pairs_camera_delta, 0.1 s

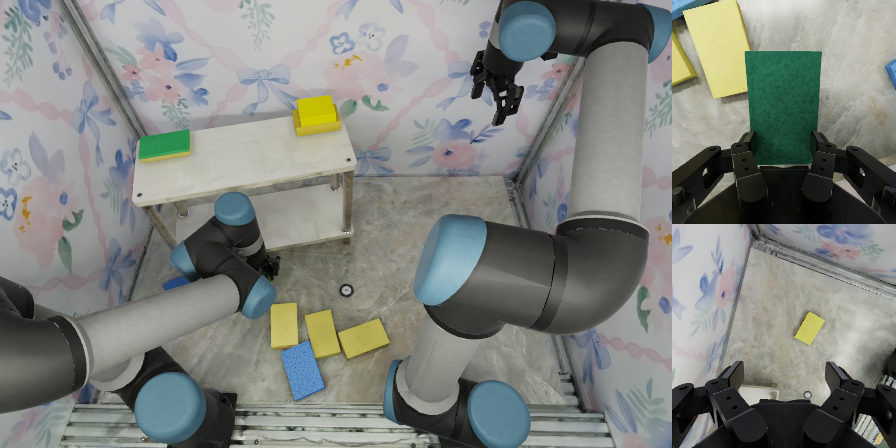R 321 -246 872, 3 56 83, 29 78 -55, 85. L -202 132 1062, 2 57 82, -99 -10 9, 53. Camera 1034, -2 -57 -82

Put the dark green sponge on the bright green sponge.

R: position x=+0 y=+0 z=+0 grip=+1 | L: position x=+6 y=-58 z=-51 rotation rx=-0.2 ry=-7.6 rz=-11.1 grip=-11
